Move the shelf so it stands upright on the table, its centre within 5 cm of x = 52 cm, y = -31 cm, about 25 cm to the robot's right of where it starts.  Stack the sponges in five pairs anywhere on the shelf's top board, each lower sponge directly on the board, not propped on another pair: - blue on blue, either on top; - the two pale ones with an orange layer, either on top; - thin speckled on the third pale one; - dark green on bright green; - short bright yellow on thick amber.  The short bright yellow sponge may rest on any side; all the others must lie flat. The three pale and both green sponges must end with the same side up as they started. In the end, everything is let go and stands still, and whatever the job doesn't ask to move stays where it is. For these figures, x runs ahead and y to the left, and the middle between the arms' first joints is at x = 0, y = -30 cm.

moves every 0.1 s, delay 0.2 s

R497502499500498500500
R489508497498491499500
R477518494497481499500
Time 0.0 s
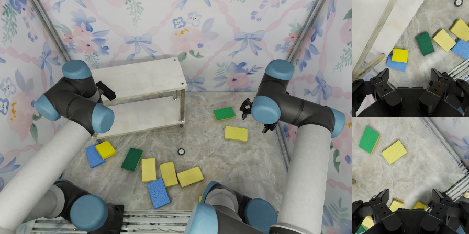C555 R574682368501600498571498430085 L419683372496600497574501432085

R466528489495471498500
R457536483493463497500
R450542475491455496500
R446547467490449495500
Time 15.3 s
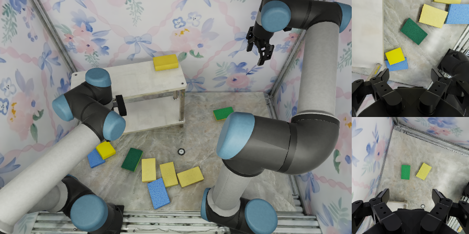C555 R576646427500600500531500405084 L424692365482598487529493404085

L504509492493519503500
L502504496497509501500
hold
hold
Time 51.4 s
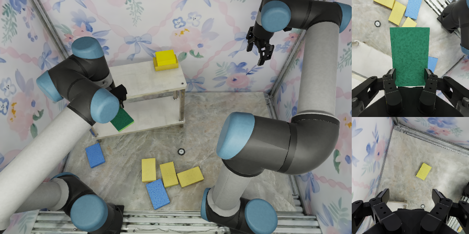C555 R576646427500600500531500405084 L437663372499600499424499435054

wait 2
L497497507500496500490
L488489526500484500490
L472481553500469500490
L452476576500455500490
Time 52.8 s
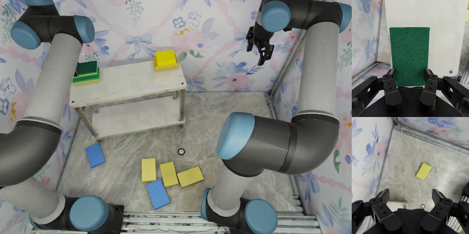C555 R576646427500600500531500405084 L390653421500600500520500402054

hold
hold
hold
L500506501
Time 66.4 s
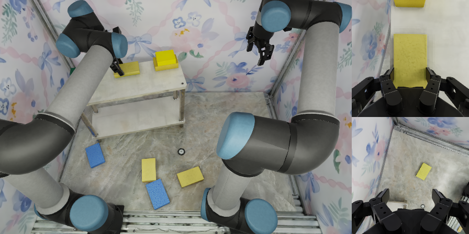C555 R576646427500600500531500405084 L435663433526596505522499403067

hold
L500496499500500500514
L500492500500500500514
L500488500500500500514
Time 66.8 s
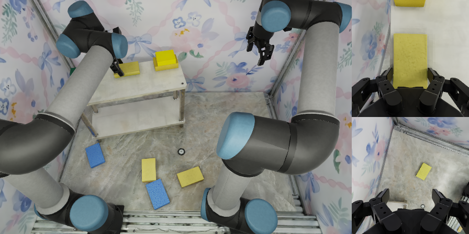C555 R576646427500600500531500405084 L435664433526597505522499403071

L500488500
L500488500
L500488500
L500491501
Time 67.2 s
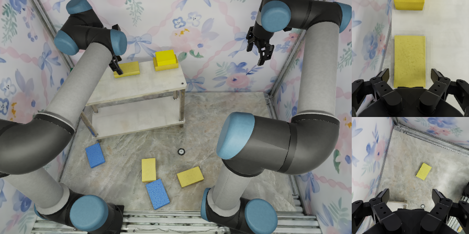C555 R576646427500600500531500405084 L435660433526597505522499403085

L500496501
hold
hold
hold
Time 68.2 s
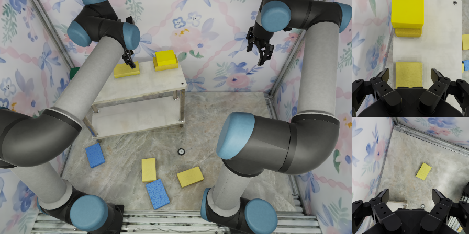C555 R576646427500600500531500405084 L456653436526596505523499403085

L589486489
L541494493
L511499497
hold
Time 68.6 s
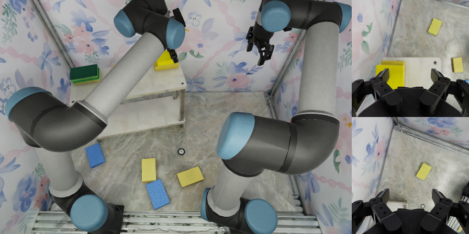C555 R576646427500600500531500405084 L496646434526596505522499403085

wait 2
L521520502500502502500
L573571501499509506500
L636640488498517511500
L607612485498514509500
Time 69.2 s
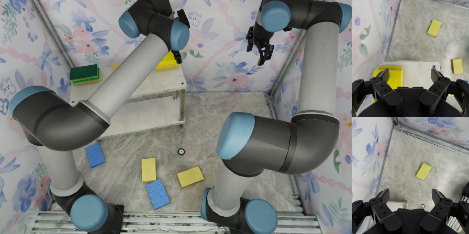C555 R576646427500600500531500405084 L503651434524597505521499402085

L617637460499516511500
L567582471500510507500
L603640438501517511500
L553577461501509506500
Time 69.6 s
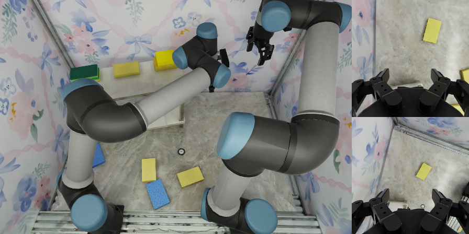C555 R576646427500600500531500405084 L544695426513599500502499400085

L571615435501514509500
L543578451501509506500
L535565459501508505500
L508517488
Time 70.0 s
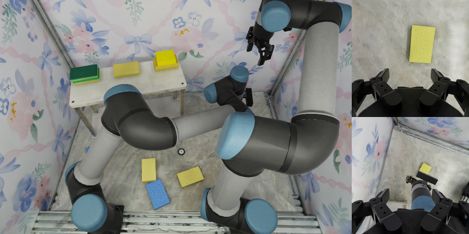C555 R576646427500600500531500405084 L565726411504600500490500401085

L500502499
hold
hold
hold
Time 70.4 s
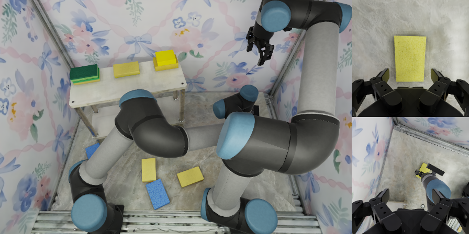C555 R576646427500600500531500405084 L573742401500600501483501402085

hold
L501505499
L503509499
L504513499
L504513499
L504513499
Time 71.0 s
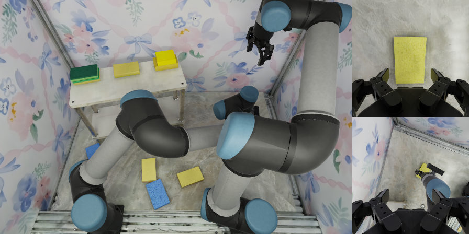C555 R576646427500600500531500405084 L574744401500600501483501402085

L504512499
L504512499
L504512499
L503508500
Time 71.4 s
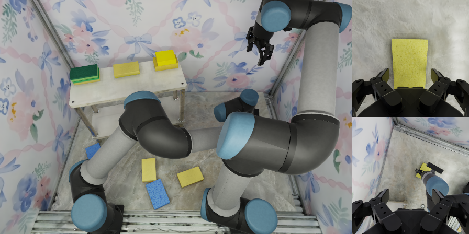C555 R576646427500600500531500405084 L575748400500600501483500402085

L503507500
L503506500
L503506500
L503505500
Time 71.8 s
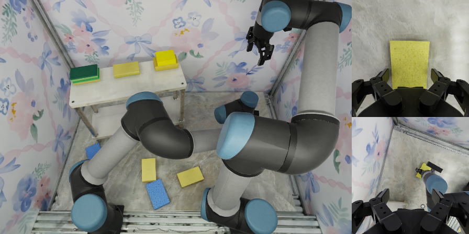C555 R576646427500600500531500405084 L576752400500600500483500402085

L503504500
L503503500
L502501500
hold
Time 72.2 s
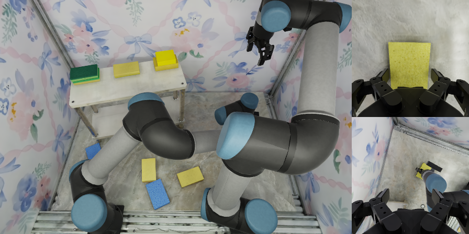C555 R576646427500600500531500405084 L577754400500600500483500402085

hold
L501500500499500500464
L501500500499500500464
L501500500500500500465
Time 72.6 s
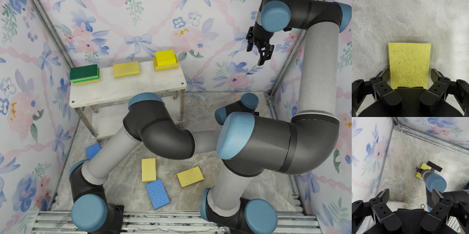C555 R576646427500600500531500405084 L577754400500600500483500402085

L500500501500500500479
L500500501500500500488
L500500500500500500488
L499500500500500500488
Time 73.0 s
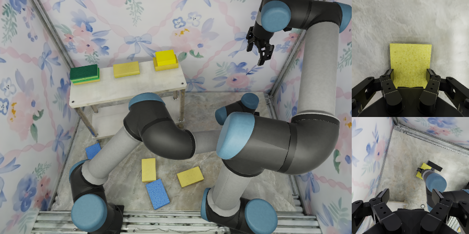C555 R576646427500600500531500405084 L577754400500600500483500402061

hold
L500494500
L500488501
L500483501
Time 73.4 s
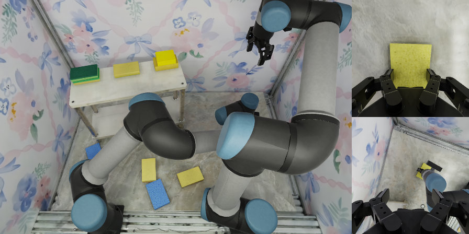C555 R576646427500600500531500405084 L577754400500600500482500402061

L500481501
L501486501
L501492501
L501496501
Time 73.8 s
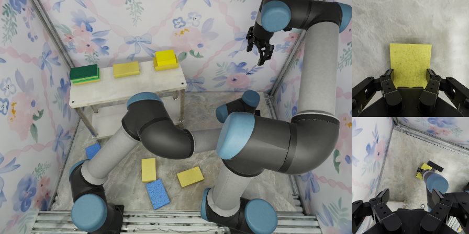C555 R576646427500600500531500405084 L577750400499600500482500402061

L501497501
L500497501
L501497501
L500497501
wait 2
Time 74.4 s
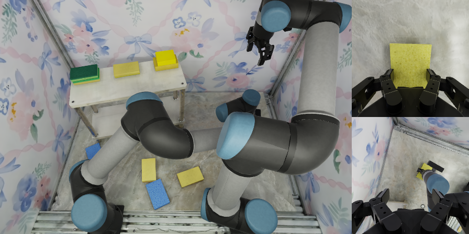C555 R576646427500600500531500405084 L577748400500600500482500402061

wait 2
L497491501
L488466505500497500490
L474431509500494500490
L456397511500491500490
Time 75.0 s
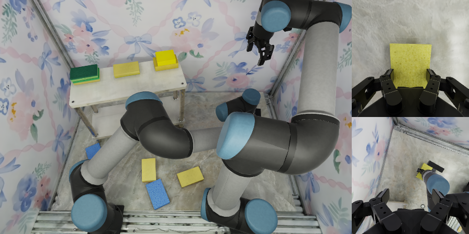C555 R576646427500600500531500405084 L577746400500600500483500401061

L438373508500489500490
L421358502500487500490
L445407499500491500490
L436407492500490500490
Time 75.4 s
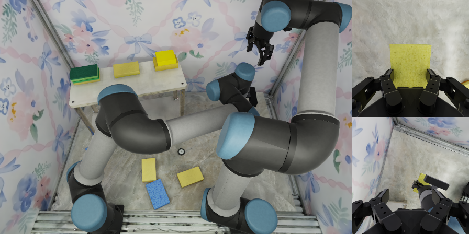C555 R576646427500600500531500405084 L559709404499600500494500400061

L419400484500489500490
L429412485501490499490
L429423480501491499490
L422426473500491500490
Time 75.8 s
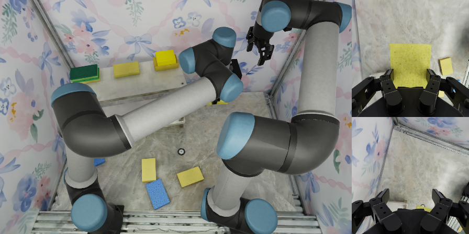C555 R576646427500600500531500405084 L532671400499600500508500400061

L402412463500489500490
L423437467500491500490
L451462478500494500490
L478484490
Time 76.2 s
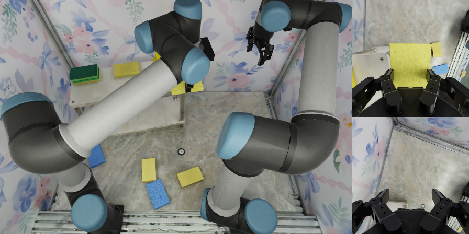C555 R576646427500600500531500405084 L503644391500600500519500402061

L495496498
hold
hold
hold
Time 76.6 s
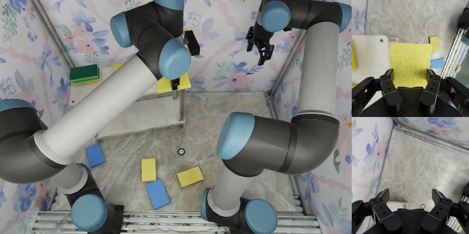C555 R576646427500600500531500405084 L494637387499600500523500403061

L496502508
L482508528
L460516555
L437524577
L416529586
L403532583500499500490
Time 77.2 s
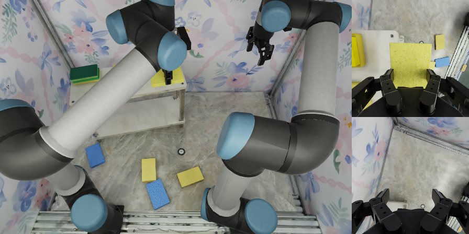C555 R576646427500600500531500405084 L485640399500600500523500403061

L400531571
L412526554
L439517533
L471508515
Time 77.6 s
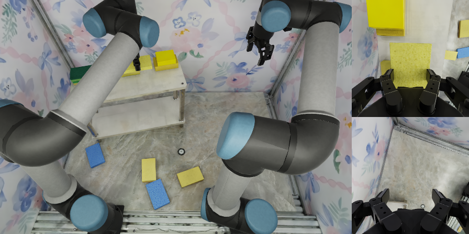C555 R576646427500600500531500405084 L452651428500600500524500403061

L493503504
hold
hold
hold
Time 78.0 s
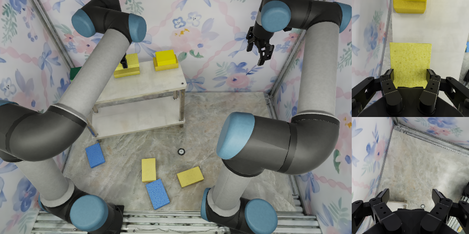C555 R576646427500600500531500405084 L440654434500600500524500403061

hold
L501506501
L501510501
L500511500
L500510500
L500509499
L500506499
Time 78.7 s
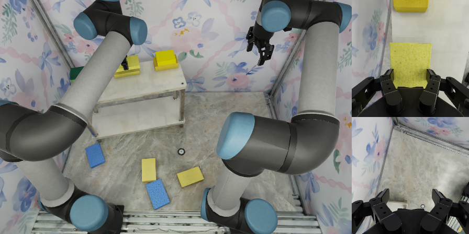C555 R576646427500600500531500405084 L441657434500600500524500403061

L500505499
L500504499
L500504499501500500518
L500502499501500500518
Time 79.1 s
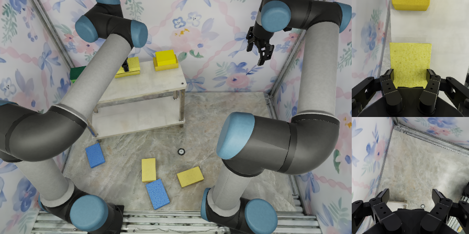C555 R576646427500600500531500405084 L441659434500600500524500403061

L500500499500500500518
L501499499500500500511
hold
hold
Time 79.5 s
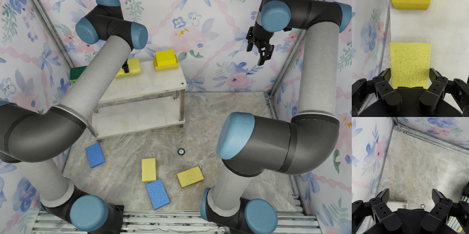C555 R576646427500600500531500405084 L441660434500600500524500403079

L500494500500500500506
L500488500500500500506
L500484500500500500506
L500484500
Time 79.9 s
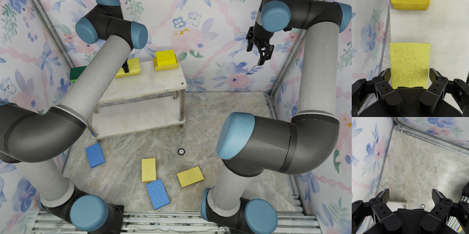C555 R576646427500600500531500405084 L441659434500600500524500403082

L500490500
L500496501
hold
hold
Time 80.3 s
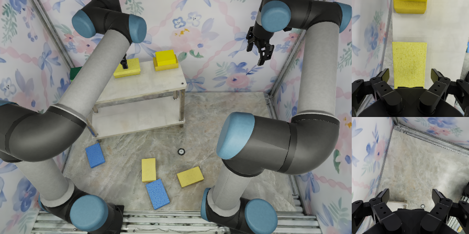C555 R576646427500600500531500405084 L441654434500600500524500403085

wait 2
L469481488500495500500
L404440452500483500500
L412445455500485500500
L394431427500480499500
L419445430500484500500
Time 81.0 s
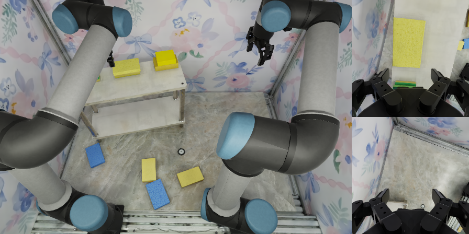C555 R576646427500600500531500405084 L422643426499600500534500406085

L433454440501486500500
L483487482501496500500
hold
hold
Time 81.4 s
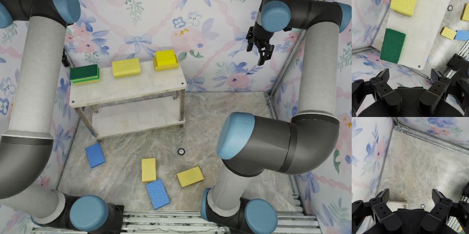C555 R576646427500600500531500405084 L396626405500600500550500414085

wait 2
R487505496500494500500
R456516486500481500500
R418532469500464500500
R393544450500452500500
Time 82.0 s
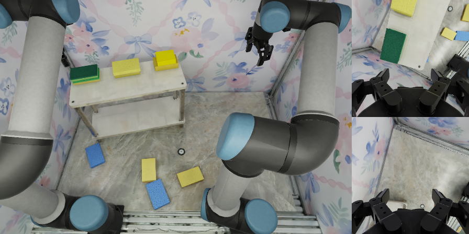C555 R573647426500600500535500406084 L396626405500600500551500414085

R391549436500448500500
R409545435500453500500
R441532451501467500500
R474515476501484500500
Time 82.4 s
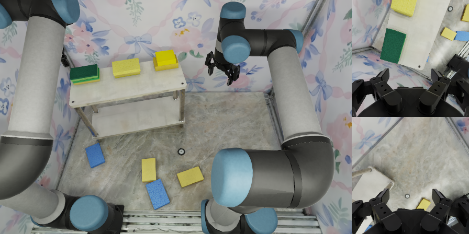C555 R538663408500600500580500440084 L396626405500600500551500414085

R494503494501496500500
hold
hold
hold
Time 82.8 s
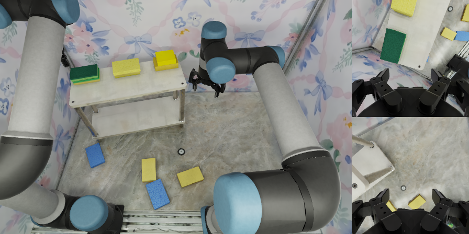C555 R527669399500600500591500458084 L396626405500600500551500414085

R493505498500498500500
R476521492500494500500
R451544480500487500500
R429566464500481500500
R416582444499476500500
R413592423499472500500
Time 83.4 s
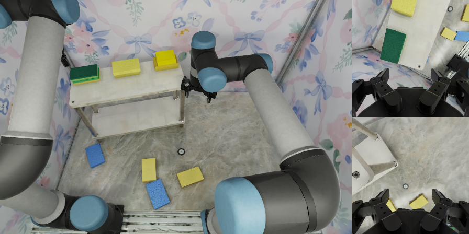C555 R515679395500600501595500468084 L396626405500600500551500414085

R419597402499470500500
R451561432500480500500
R463559423500481500500
R471562411500479500500
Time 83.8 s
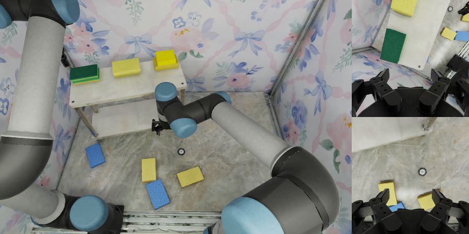C555 R486710368500600500600500501084 L396626405500600500551500414085

R473578380500472499500
R489563396500476499500
R500546418500482500500
R504529449499489500500
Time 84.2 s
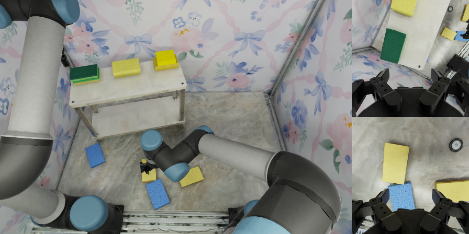C555 R475733334500600501596500529084 L396626405500600500551500414085

R503512477499495500500
R501504494
hold
hold
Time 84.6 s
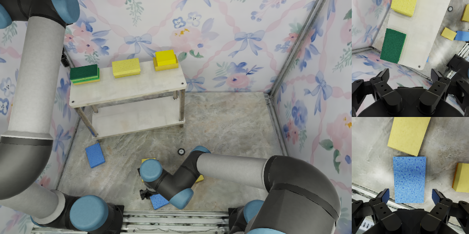C555 R475743317500600500591500542084 L396626405500600500551500414085

hold
R499506501
R498512502
R498516503
R498515503
R499510502
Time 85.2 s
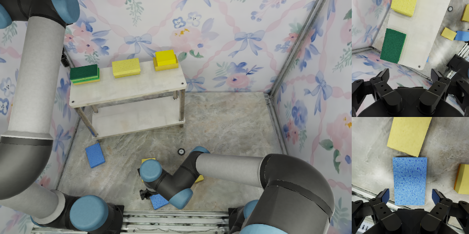C555 R475745317500600500591500542084 L396626405500600500551500414085

R499509502
R499510502
R498510503
R498510502
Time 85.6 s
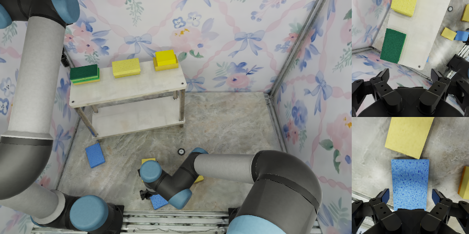C555 R474749318500600500591500542084 L396626405500600500551500414085

R499509502
R499507502
R499505502
R499505502
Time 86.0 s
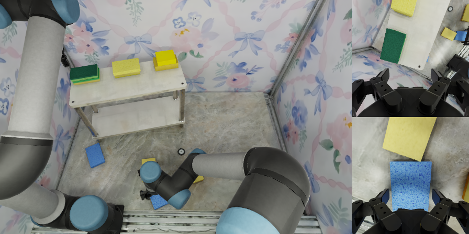C555 R474753319500600500591500542084 L396626405500600500551500414085

R499504501
R499502501
hold
hold
